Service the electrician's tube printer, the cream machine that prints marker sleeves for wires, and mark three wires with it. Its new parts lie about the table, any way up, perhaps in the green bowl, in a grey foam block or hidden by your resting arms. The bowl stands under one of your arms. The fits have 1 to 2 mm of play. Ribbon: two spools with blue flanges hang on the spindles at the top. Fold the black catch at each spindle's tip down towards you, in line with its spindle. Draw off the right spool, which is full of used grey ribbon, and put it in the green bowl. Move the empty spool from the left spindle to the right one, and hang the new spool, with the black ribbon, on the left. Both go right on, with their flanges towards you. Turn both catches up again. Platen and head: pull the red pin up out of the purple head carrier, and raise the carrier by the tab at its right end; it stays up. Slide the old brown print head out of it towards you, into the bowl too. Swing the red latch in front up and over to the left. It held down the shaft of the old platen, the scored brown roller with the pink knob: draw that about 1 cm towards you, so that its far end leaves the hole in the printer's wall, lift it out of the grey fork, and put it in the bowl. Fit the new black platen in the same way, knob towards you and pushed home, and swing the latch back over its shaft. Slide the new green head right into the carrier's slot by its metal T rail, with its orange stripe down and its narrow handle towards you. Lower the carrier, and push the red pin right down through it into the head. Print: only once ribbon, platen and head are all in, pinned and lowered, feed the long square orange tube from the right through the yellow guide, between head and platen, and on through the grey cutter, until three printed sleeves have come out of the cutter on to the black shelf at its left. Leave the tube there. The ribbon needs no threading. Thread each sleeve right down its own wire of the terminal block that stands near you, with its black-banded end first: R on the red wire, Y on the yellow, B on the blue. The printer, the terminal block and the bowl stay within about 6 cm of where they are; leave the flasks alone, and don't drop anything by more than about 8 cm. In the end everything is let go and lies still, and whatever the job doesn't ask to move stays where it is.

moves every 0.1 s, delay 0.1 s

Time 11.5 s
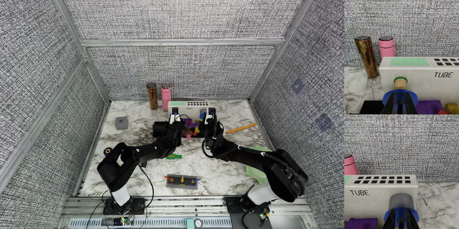C551 R539664387501510599600501499014 L495666388500515599600501500014

R503501499496501500500 L500495498
R502493500 L501489498500501497500
R501489501501501503500 L501486499501501497500
R501488501502501503500 L501484499502501496500
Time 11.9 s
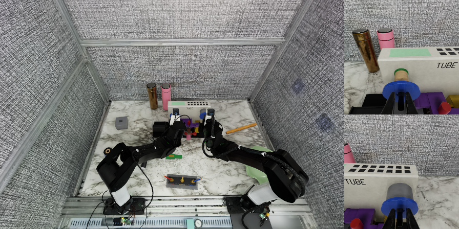C551 R539668386501517599600498499014 L494670387500520598600504499014

R501489501502500503500 L501484500503501496500
R501492500 L501489500503500497500
R500496500 L501496500
hold
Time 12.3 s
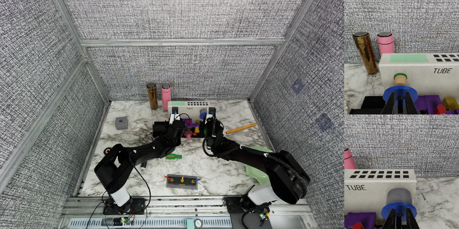C551 R540665386502515599600501498014 L495666387501519598600501498014

hold
hold
hold
hold
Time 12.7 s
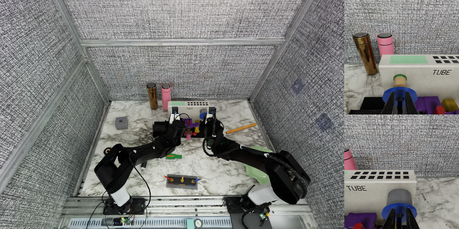C551 R540665386501515599600501498014 L495665387502518598600500498014

L500502500
L500503500
L499503500
L499503500
L499503500
L500503500
L500503500
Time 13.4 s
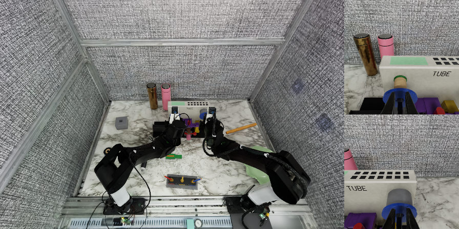C551 R540665386501515599600501498014 L495665387501517599600500499014

L500503500
L500503500
R500505500501500500486 L501507501500500500486
R500509501502500501486 L501512501500500500486
R500515501 L501517501
R500523500 L500521500
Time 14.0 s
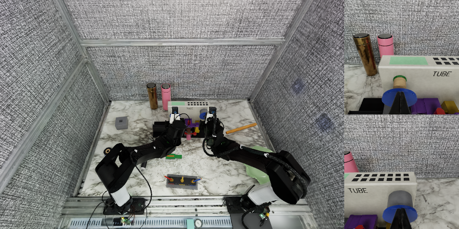C551 R540664387501513599600503499000 L495666387501516599600499499000

R500531499498500498500 L499525498
R501532499497500498500 L498527498498500502500
R502525499497501498500 L498527498497501503500
R502525498496501497500 L498525498496501504500
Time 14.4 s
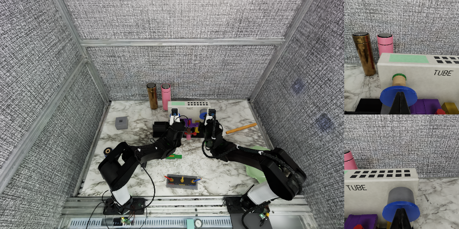C551 R539667387501511599600504499000 L495668388501514599600497499000

R502525497495500496500 L499521497496501504500
R503525497495500496500 L500515497496501503500
R503525497495500496500 L500513498497501503500
R503524497494500496500 L499513498497501503500
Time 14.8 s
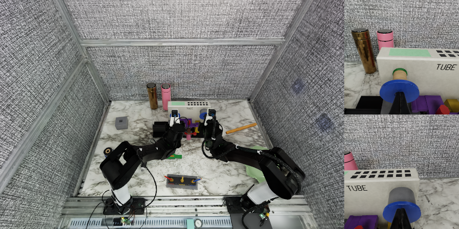C551 R539668387501510599600505499000 L495671388501515599600498500000

R502522498495500496500 L499513498497501503500
R502513499496501497500 L500512498497501503500
R502510499497501498500 L500512498497501503500
R502510499497501498500 L500512499497501503500
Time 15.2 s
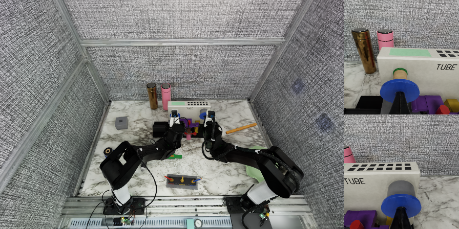C551 R539671387500512599600504499000 L495671387501514599600497500000

R504513488494501497500 L499511496496501503500
R505515476492501496500 L499510494496500504500
R515512469488501496500 L498510491496500504500
R524507469486500497500 L497509490496500504500
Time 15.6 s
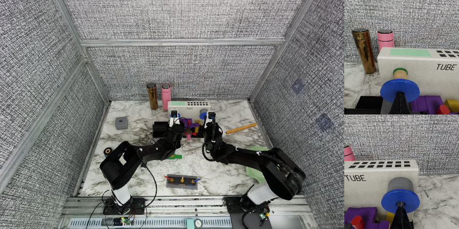C551 R540671383500514599600503499000 L495671387501514599600497499000

R535508471482500498540 L497509489496500504500
R537499474483500502540 L498508489495500504500
R531493479486500504540 L498508490496500504500
R529496478485499504540 L498508490495500503500
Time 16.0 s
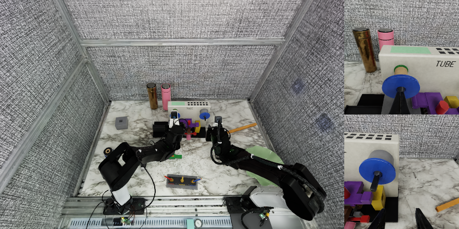C551 R551677374503534594600497498042 L494671386501515599600498499000

R528498477483498504536 L498508489494500503500
R525493480486498505517 L499508490494500503500
R524487481487497505500 L499509490493500503540
R524486480486496505500 L499509491492500503540
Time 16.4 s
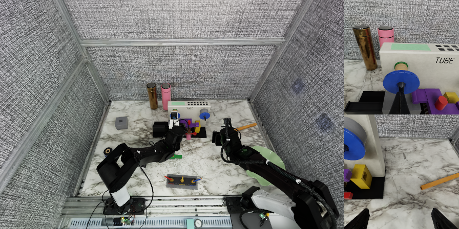C551 R562682366505553585600496496081 L494672384501517599600498500007

R522485482488496505500 L500508492493500503540
R522485480488496504500 L502494495497500498540
R523487478487495504500 L504484497500500495533
R521486481489495503500 L505478499501500493514
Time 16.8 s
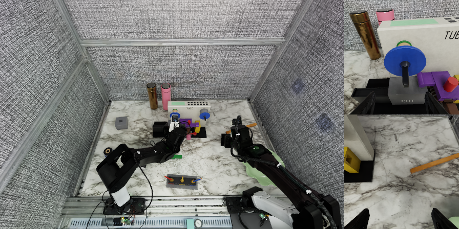C551 R573684360505569572600497495081 L492681381498529596600508499072

R522485481489494503500 L506474501502501492500
R522486480489493503500 L507469502503501491500
R521485483491494503500 L508465503504500490500
R521486482490493502500 L508462505505500489500
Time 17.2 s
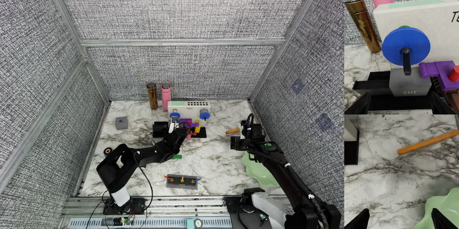C551 R584686352506582558600498493081 L492685380498536593599511498079

R522489481488492502500 L508461505505500489500
R521488484490493501500 L507461505505500489500
R522489483489493501500 L507461505505499489500
R524490482489492501500 L506461505505499489500
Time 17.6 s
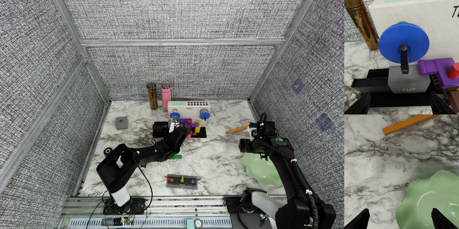C551 R594687344504591541600499493081 L492686379498540592599511498079

R523489485491493501500 L506460506505499489500
R525490483490493500500 L506461506505499490500
R526490482489492500500 L507461506505499490500
R525489485490493500500 L507461506505499490500
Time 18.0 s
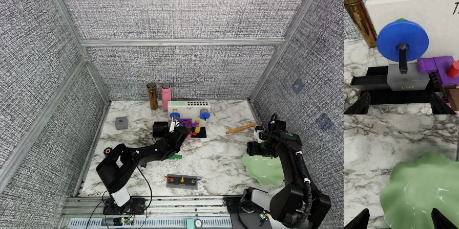C551 R603689337502597524600500494081 L493686379498543590599510497079

R525491485490493499500 L506462506505499490500
R523491486491493499500 L506462506505499490500
R524491486492494498500 L506463506505499490500
R520490490495495497500 L506462506506499489500
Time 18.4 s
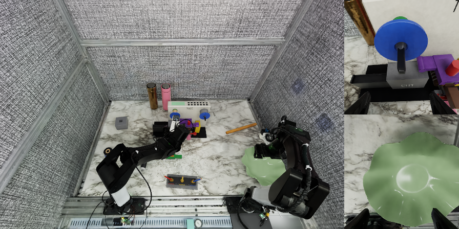C551 R611690331498600509600502497081 L493686379498547588599511497079

R514494495498495497500 L505461507507499489500
R510497499500496497500 L505461508507499489500
R509499501501497497500 L505459509508499489500
R508500502502498497500 L504462508507499490500
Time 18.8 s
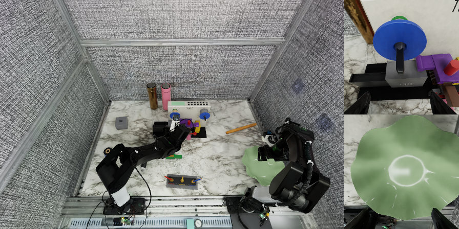C551 R614691328498600501600502499081 L494685379499547588600508497079

R508502502502498497500 L502475506505499493500
R508502503503498497500 L502487504503499496500
R508502504503498497500 L501491503502499498500
R508501504503499496500 L501491503
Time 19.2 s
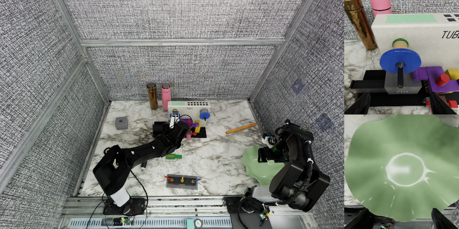C551 R615694327498600499600502500081 L494678380501544590600502498079

R508498505503499496500 L501493502
R507496505504499497500 L500496501
R506494506504499497500 L499498501
R505494505504499497500 L499498501
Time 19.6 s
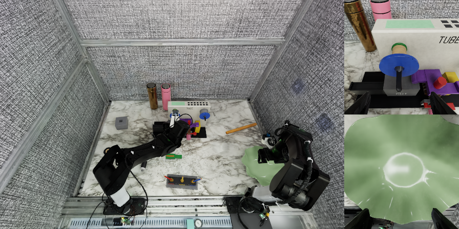C551 R616695327498600498600502500081 L495677381501543590600501498079

R505494505504499497500
R505494505504499497500
R504494505504499497500
R503494504503499498500
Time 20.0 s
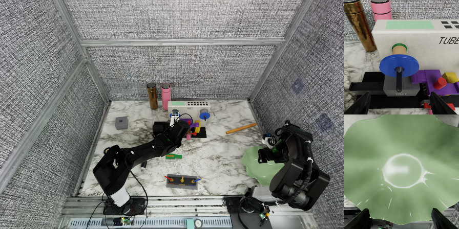C551 R617695327499600499600501500081 L495677381501543590600501498079

R502494503503499498500
R502494502
R502495502
R501497502
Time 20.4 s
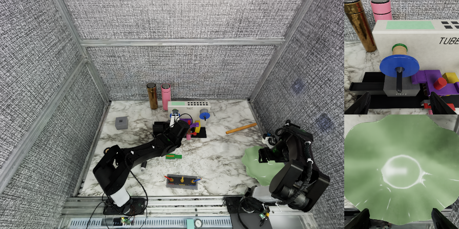C551 R617694328500600501600500501081 L495677381501543590600501498079

R501498502
hold
hold
hold
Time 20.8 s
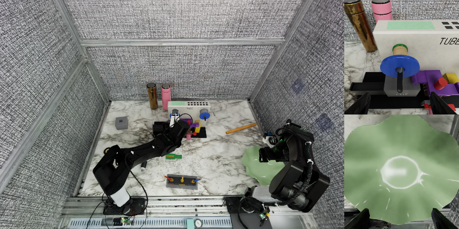C551 R617694328501600502600499501081 L495676381501543591600501498079

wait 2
R487498508505501501500
R474496516511501501500
R464494522515501501500
R458494523517502502500
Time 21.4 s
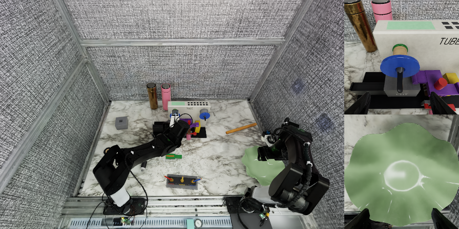C551 R614692331503600508600497503081 L495676381501543591600501498079

R458496525517503504500
R459497526517505504500
R460497527518505504500
R461496528518506504500
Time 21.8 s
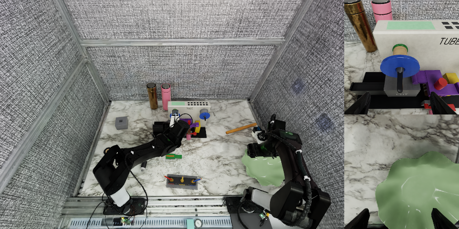C551 R601689338502597524600496505081 L495676381501543591600501498079

R462495528518506505500
R463494530519506504500
R464494530519507503500
R466493530519507503500
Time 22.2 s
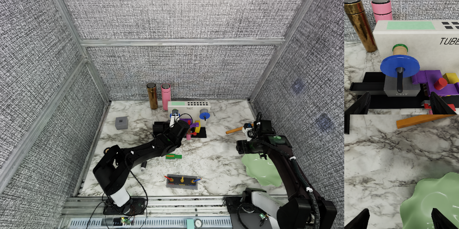C551 R587687345499592540600499506081 L495676381501543591600501498079

R467491531520508503500
R468490533521508502500
R467490533521508502500
R468488534522508502500
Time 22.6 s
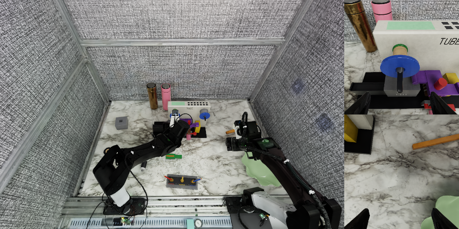C551 R574685352497584555600499507081 L495676381501542591600501498079

R468488535522509503500
R468489535522509503500
R467489534522508503500
R467487534523508503500
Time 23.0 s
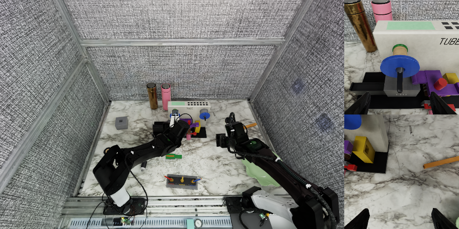C551 R562683359497573568600499505081 L495676381501542591600501498079

R467485534523508503500
R468485533523507503500
R471485531522507504500
R475484528520507504500
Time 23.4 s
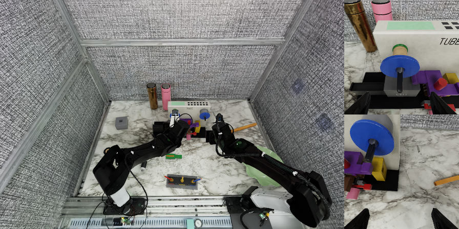C551 R550681367498560580600498504081 L495676381501542591600501498079

R479485523518506504500
R486486518514505504500
R490486517512505504500
R493487517510504504500
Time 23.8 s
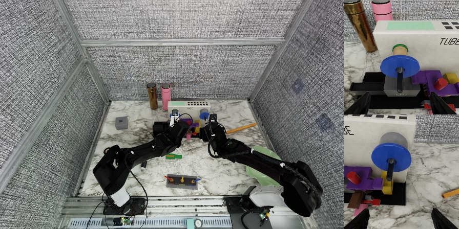C551 R543679373499550586600498502081 L495676381501542591600501498079

R492489517509503504500
R492489516508503504500
R492488516508502503500
R493488515508502503500
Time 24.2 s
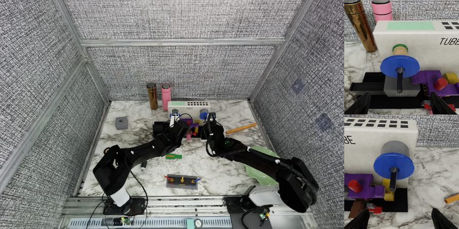C551 R542678376500547588600499500081 L495676381501542591600501498079

R493489515508502502500
R494490513507502502500
R495491511506502502500
R497491508505502502500
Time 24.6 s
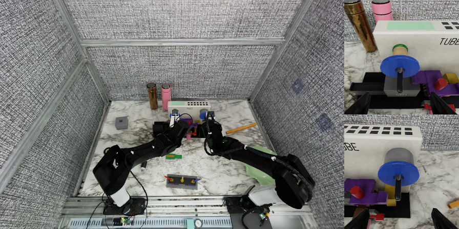C551 R540678379500544590600500500081 L495676381501542591600501498079

R498492506505502502500
R498493506505502502500
R498493506505502502500
R498495505504501502500
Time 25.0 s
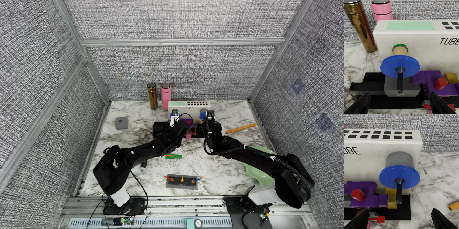C551 R540677379500543590600500499081 L495676381501542591600501498079

R499496503
R499498501
hold
hold
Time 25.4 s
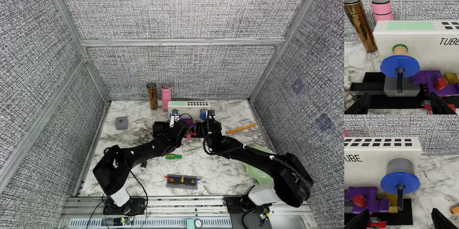C551 R539675381500540592600502499081 L495676381501542591600501498079

R501502499
R501503499
R501503499
R500503499
R500503499
R500503499
R501503499
R499502508 L501500509500501500500
R498502516499498499500 L502500516
R497500519 L503500519
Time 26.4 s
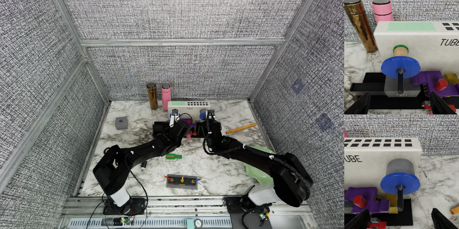C551 R539676381501540592600501498081 L494675382500542591600501499079

R497493520 L506506518498503501500
R495489518502498503500 L507513515497503502500
R495489517503498503500 L507514513497503503500
R495491515502498502500 L506514511497503502500
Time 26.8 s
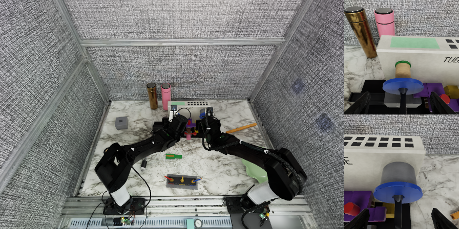C551 R540678386502542591600499499081 L494673388500540592600499500079

R496492513502499502500 L506513510497503502500
R497491513502499502500 L505512510497503502500
R497491513502499502500 L505512511498502502500
R498492512502499502500 L505513509497502502500
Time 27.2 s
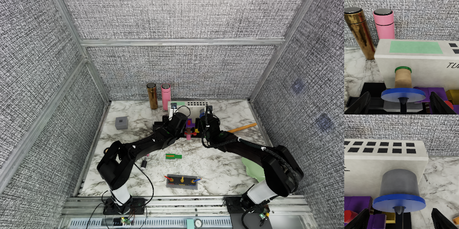C551 R540678389502542591600499499081 L494673391500540591600499500079

R497492509502499503500 L505513506497502502500
R497491507502499503500 L506513504497502502500
R496491506502499503500 L505514502497502502500
R496491506502499503500 L505515501497503503500
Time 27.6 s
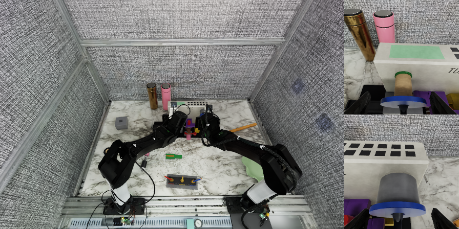C551 R540678391502542591600499498081 L494672392500540592600498501079

R497492505502499502500 L505515501497502503500
R497493505 L505515501497502503500
R498493504 L504513501497502502500
R498495503 L503508500
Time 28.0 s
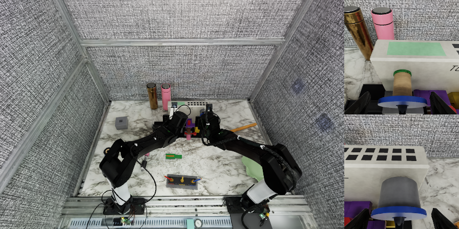C551 R540676392501541591600500499081 L494675393500542591600500500079

R499498501 L502502500
hold
hold
hold
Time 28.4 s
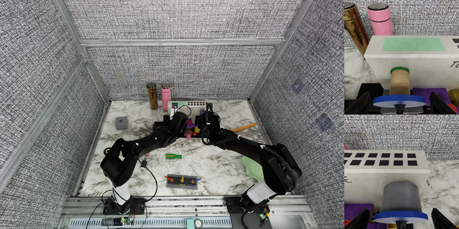C551 R539675392500540592600501499081 L495676393501543591600500498079

R500501500500500500460 L500500500500500500460
R500501500500500500460 L500500500500500500460
R500501500500500500460 L500500500500500500460
R499500500500500500460 L499500500500500500460
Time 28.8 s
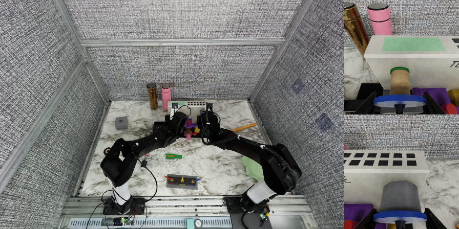C551 R539675392501540592600501499061 L495676393501543590600500498061

R499500499500500501460 L499500500500500500460
R499501500500500501460
R500501488 L498501489
R501502477499501500490 L497501478500498500490
R502502467 L496501467
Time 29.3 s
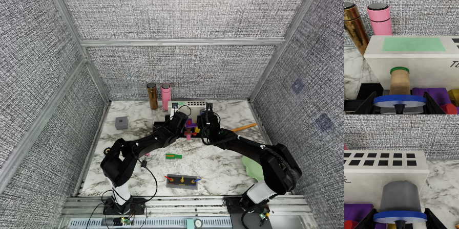C551 R539675392500540592600501499061 L495676392501542591600500498061

R504503460 L494502460
R504503469498502500490 L494502469
R504503472498503500490 L493502472
R504503474498503500490 L493502474
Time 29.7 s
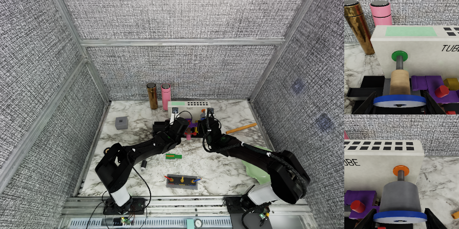C551 R539675383500540592600501499061 L495676384501542591600501499061

R505503472 L493502471
R505503477 L493502477
R505502481 L493501481
R504502482 L494501482
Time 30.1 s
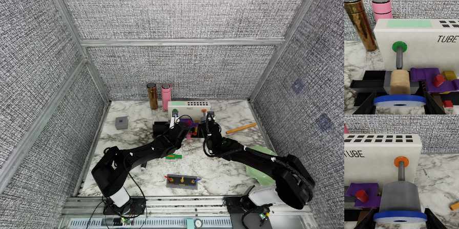C551 R539676378501540592600502499061 L495676379501542591600500498061

R504502482499501499490 L494500481499499501490
R504501482 L495500481
R503501483 L495501482
R503501483499500499490 L495501482
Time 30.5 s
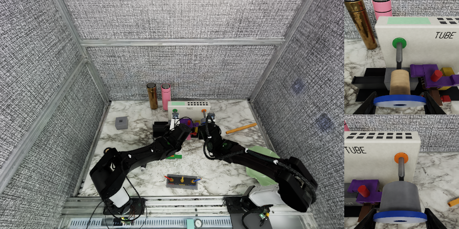C551 R539676375501540591600501498061 L495676376501543590600501498061

R503501484 L495501483
R504500487 L494500486
R506498491 L493499490
R507497494 L492498492
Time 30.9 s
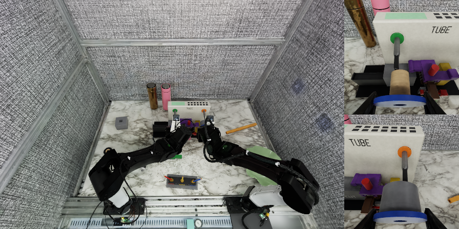C551 R538677372499542591600500501061 L496677373502544590600501497061

R507496494 L492498493
R507496494 L492498493
R506496495 L492498493
R505498497 L494497494
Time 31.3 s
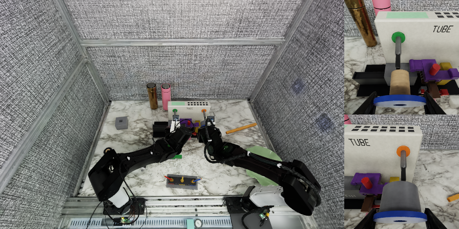C551 R538676371499542591600501500061 L495677372501544590600501498061

R503500499 L497498496
R502501500 L498500498
L499502499
hold
